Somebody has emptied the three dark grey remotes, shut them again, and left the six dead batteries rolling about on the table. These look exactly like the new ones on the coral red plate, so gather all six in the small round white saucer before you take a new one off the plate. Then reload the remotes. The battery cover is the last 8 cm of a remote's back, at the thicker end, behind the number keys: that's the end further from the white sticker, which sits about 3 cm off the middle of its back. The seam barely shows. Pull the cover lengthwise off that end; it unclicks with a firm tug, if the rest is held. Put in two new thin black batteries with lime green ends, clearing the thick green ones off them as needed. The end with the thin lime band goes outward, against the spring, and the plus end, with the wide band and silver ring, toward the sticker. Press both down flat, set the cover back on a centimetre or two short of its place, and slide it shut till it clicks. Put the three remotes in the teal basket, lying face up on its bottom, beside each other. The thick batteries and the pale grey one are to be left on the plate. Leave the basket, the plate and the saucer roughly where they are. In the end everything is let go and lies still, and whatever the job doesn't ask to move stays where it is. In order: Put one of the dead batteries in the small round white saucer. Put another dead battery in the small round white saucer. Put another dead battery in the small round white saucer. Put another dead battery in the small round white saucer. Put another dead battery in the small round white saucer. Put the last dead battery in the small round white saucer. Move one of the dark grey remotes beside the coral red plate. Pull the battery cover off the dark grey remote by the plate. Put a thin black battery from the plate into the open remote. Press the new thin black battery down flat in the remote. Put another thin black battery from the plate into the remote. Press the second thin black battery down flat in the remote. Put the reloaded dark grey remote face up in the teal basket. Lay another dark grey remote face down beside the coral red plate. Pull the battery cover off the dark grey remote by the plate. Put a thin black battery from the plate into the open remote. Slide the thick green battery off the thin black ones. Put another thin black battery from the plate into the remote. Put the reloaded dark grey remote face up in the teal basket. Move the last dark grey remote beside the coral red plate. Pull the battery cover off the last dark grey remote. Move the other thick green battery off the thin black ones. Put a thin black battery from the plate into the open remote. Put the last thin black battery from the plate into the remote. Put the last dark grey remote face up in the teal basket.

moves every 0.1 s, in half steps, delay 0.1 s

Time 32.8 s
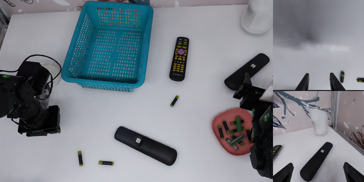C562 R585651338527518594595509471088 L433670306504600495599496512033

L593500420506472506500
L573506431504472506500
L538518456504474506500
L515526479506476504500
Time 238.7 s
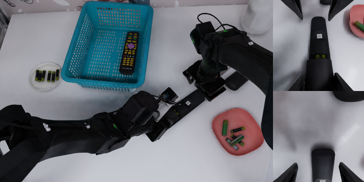C562 R544675342498600502559503419072 L518673321562566541559496419048

R503540482488500499500
R503538482488500499500
R503538482488500499500
R503534484490500498500
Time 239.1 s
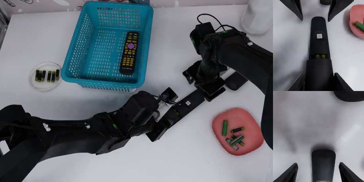C562 R544677342498600501559502419072 L518673321562566541559496419048

R501524488492500498500
R500510496
hold
hold
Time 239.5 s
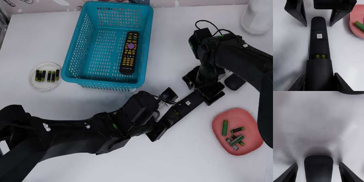C562 R545681340499600497559498419072 L518673321562566541559496419048

hold
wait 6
R500498500500500502460
R500498498500500500460
R500498498500500500460
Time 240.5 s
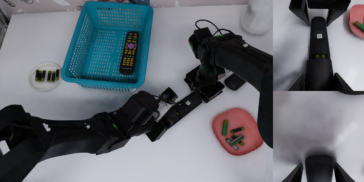C562 R545680340499600497559498419050 L518673321562566541559496419048

R500498498500500500460
R500498500500500500460
R500498498500500500460
R500498500
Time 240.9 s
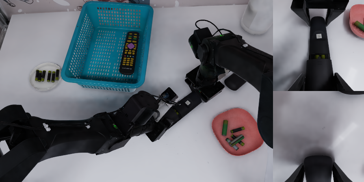C562 R545680340499600497559498419047 L518673321562567541559496419048

R500498500
R500498500
R500498498
R500500498 L498498494
R502500500 L494496490500496500490
R502500500 L494496490
R500500500 L494502490
R500498500 L494506494
R502500500 L492506496
R500500500 L494504496
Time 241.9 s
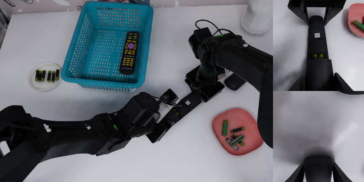C562 R545680340499600497559498419047 L518673320562567541558496419048

R500500498 L494504496
L494504498
L494504498
R500500498 L494504498
L496502498
hold
L500496502
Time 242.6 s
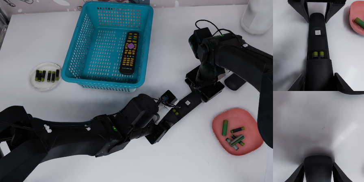C562 R545680340499600497559498419047 L517674319561567541559495419048

L500496502
hold
hold
L500502500
